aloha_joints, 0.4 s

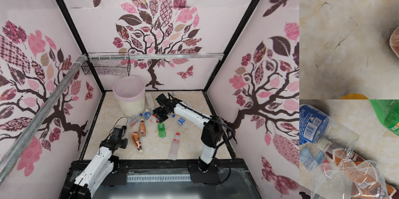R joints 40 107 92 -55 -15 99, 301 5 163, 10 42 -90, -81 -49 -32, 58. L joints -16 43 19 -41 0 0, 169 259 43, 41 -10 -91, -25 -97 -1, 29. Camera -125 54 897, 64 0 -77, -1 -100 -1
[-0.274, 0.743, 0.325, -0.721, 0.001, -0.006, 0.32, 0.694, 1.860, 1.611, -0.964, -0.265, 1.722, 0.65]

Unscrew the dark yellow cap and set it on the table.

[-0.269, 0.746, 0.306, -0.717, 0.013, 0.004, 0.20, 0.694, 1.860, 1.611, -0.964, -0.265, 1.722, 0.54]
